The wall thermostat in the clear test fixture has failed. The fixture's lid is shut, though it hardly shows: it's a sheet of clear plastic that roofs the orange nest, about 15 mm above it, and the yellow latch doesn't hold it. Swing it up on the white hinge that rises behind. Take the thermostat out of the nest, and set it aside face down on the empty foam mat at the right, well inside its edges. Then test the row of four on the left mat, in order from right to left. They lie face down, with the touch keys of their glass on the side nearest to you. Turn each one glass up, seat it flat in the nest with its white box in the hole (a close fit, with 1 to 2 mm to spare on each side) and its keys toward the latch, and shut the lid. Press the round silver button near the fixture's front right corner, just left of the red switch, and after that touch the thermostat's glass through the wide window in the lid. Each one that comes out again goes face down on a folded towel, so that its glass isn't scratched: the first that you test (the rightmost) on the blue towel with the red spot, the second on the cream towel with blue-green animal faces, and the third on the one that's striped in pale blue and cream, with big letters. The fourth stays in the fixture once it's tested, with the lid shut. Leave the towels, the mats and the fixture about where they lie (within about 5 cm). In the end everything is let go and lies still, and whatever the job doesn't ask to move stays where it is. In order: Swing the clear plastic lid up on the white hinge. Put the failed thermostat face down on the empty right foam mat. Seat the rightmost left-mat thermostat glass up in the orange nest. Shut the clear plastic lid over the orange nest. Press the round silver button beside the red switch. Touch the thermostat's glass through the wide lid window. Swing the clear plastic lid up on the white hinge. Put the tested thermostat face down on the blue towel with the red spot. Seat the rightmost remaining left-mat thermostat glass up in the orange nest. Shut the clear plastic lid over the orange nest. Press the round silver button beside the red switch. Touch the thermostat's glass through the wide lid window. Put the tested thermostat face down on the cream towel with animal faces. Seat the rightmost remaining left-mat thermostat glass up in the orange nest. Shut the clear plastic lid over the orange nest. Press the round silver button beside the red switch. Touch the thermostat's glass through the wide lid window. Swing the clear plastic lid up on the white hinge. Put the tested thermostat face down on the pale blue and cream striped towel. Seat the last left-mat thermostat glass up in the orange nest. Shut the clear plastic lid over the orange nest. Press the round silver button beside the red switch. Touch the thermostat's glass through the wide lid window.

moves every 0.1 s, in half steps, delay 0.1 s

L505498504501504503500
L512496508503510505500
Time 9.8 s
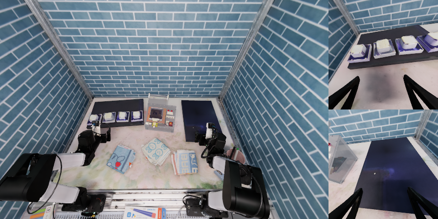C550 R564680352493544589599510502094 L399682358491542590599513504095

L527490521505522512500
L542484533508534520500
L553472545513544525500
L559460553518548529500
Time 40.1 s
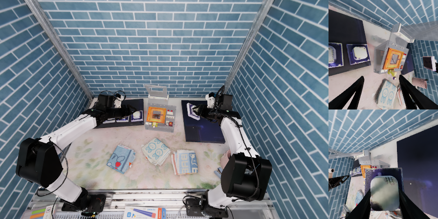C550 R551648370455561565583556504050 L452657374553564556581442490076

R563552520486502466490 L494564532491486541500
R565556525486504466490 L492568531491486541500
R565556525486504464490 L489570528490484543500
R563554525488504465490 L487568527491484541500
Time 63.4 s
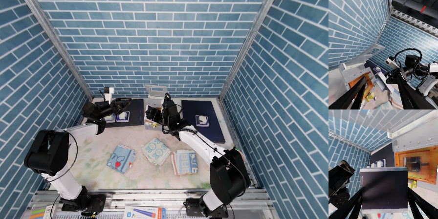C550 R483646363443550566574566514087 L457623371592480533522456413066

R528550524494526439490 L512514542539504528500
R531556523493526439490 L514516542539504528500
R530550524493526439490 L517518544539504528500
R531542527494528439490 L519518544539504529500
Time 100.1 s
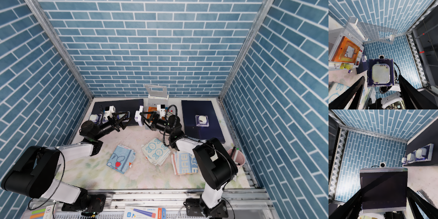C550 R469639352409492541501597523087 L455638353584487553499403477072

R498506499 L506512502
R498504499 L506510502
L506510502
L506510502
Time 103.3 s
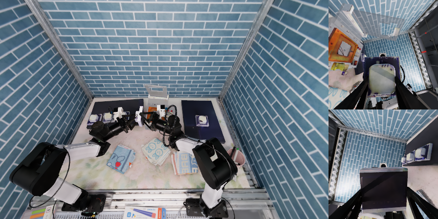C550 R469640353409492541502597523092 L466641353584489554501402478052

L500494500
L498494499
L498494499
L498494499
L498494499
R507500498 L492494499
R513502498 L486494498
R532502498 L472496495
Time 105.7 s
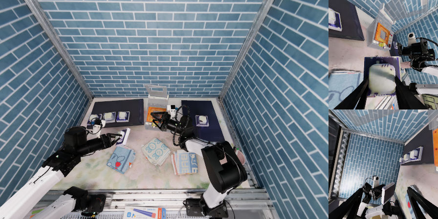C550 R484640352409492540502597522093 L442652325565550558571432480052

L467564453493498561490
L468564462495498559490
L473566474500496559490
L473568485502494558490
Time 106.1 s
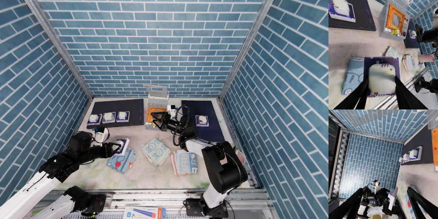C550 R484640352409493540502598522093 L439662317548569554587455480052

L476576496502492558490
L476588503500490559490
L473594504499488556490
L475586505500488551490
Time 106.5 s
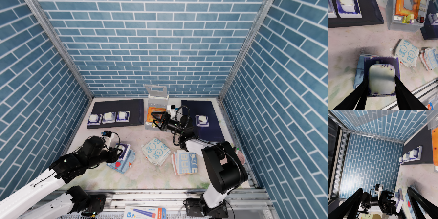C550 R484640352409493540502598522093 L438673316527580553596482479052

L479556508504488533490
L484536512508488520490
L487534513509488511490
L489538507505490510490
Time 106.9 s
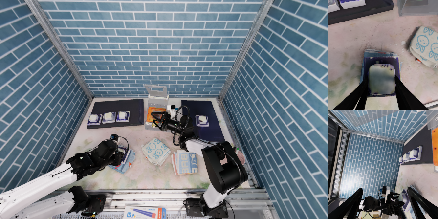C550 R484640352409493540502598522093 L436680316513583555598498480052

L489540501502492507490
L493532502504492501490
L493530502503494499490
L494528500503494499490
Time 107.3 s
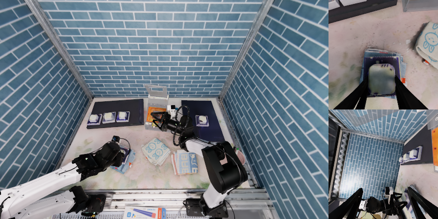C550 R484640352409493540502598522093 L436684317510583555598501481052

L494528500
L494530500
L494528500
L494522500
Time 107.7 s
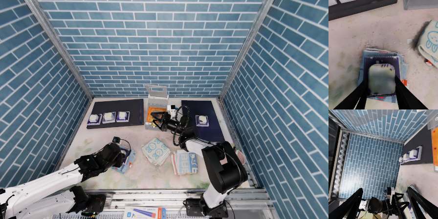C550 R484640352409493540502598522093 L436687317510583555598501481052

L494516498
L492514498
L490516497
L489516494499494502490
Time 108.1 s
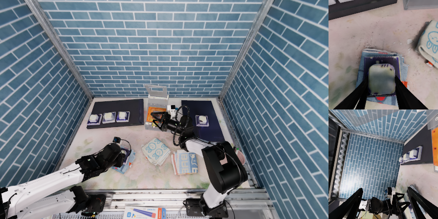C550 R484640352409493540502598522093 L436687317511582556598500481052

L489516494499494502490
L491514495
L491510495
L493508496
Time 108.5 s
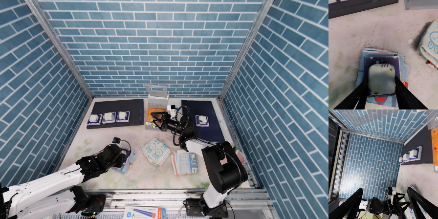C550 R484640352409493540502598522093 L436688317510582557598500483052

L493506496
L493506496
L493506496
L495506496
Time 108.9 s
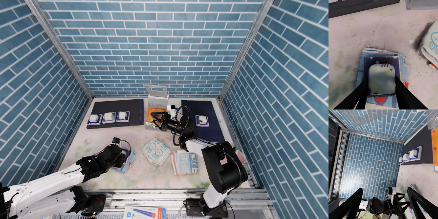C550 R484640352409493540502598522093 L436689317509582557599500484052

L495504496
L495504496
L496504494
L496504494
L496504494
L495504496
L495504496
L497504495
L497504495
L497504497
L497504497
L497504495
L499504496
L497504497
L497504497497500501524
L497502497497500501524
L499502497497500501521
L510490508504502495500
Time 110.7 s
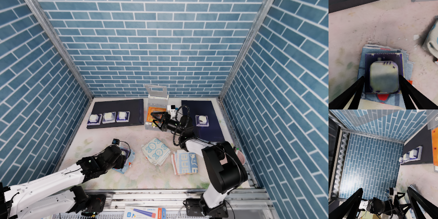C550 R484640352409493540502598522093 L434690315507584554599503484074

L511490510504500495500
L511490510504500495500
L511490510504502495500
L511490510504502495500
L515468513507502492500
L520446517509502490500
L515418524509500490500
L508402526507500492500
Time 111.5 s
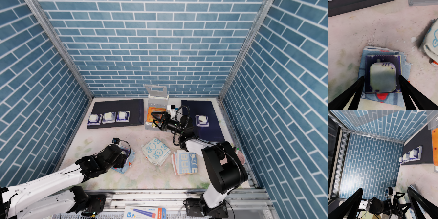C550 R484640352409493540502598522093 L436685317509582557599500483074

L494422544501498496500
L483454560497498501500
L482480568492498504500
L487490572492502504500
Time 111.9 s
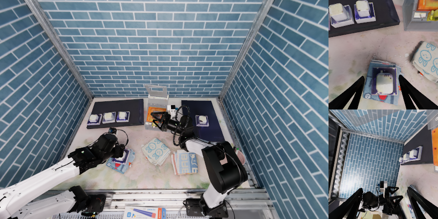C550 R484640352409493540502598522093 L433675328506581559599500490074

L496482578496504499500
L497476585501504496500
L505478569504504495500
L506476571504504495500
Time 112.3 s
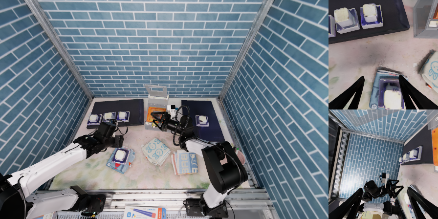C550 R484640352409493540502598522093 L429674340503583556600502493074

L504476577504502495500
L499472592504500495500
L499478573504500495500
L500478571504502495500
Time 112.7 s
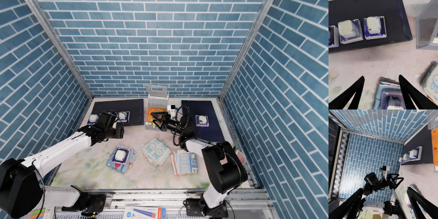C550 R484640352409493540502598522093 L428672352501583556600502495074

L499480573504502495500
L496478589503500497500
L497484568
L497488566501500498500
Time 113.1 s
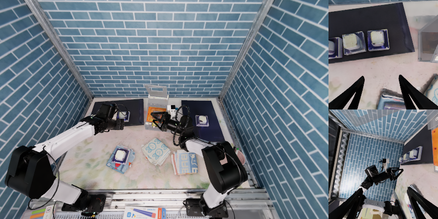C550 R484640352409493540502598522093 L427670365501582557600501497074

L495490568499498497500
L492488584
L493492561
L497512543499500497500
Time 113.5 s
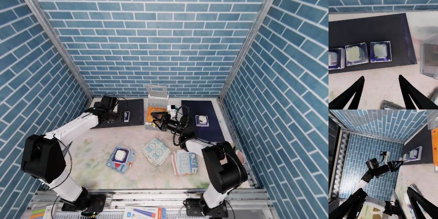C550 R484640352409493540502598522093 L425669377499582558600501500074

L503526530497500497500
L505534535
L505530537499498497500
L503518537
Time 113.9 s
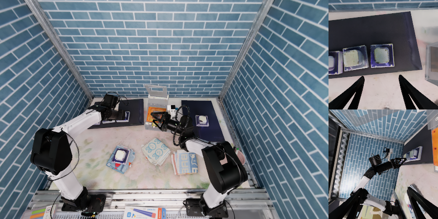C550 R484640352409493540502598522093 L424675380498584554600503501074

L503504537508498496500
L503496530508498494500
L503498528508498494500
L504500527508498496500
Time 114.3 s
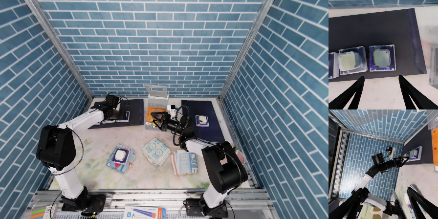C550 R484640352409493540502598522093 L424677382497584554600503501074

L503504528508498496500
L504508527506498496500
L502504526506498496500
L503498524508498496500
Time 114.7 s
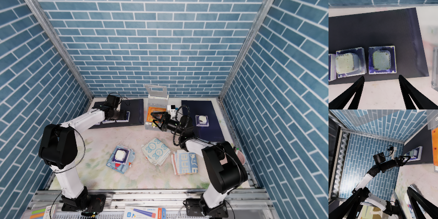C550 R484640352409493540502598522093 L424680383497584554600503501074

L501492521508498496500
L502490520508498496500
L503490518506498496500
L503490518506498496500
